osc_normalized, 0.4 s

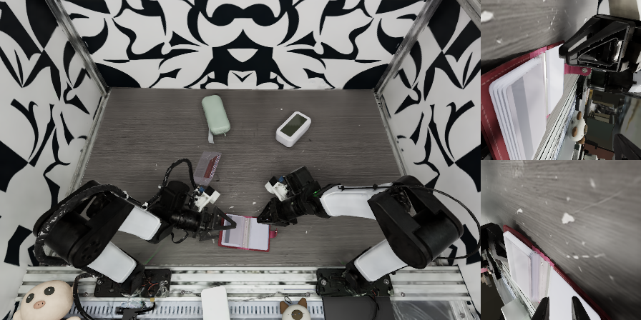R 177 -60 23, -9 73 -68, 7 -68 -73, 18. L 140 51 49, -12 -93 -35, 0 -36 93, 87. Camera -93 18 839, 51 -1 -86, 0 -100 1

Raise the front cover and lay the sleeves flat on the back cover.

[0.002, 0.000, 0.001, 0.000, 0.000, 0.000, 0.62, -0.007, -0.031, 0.062, 0.020, -0.024, -0.012, -0.93]
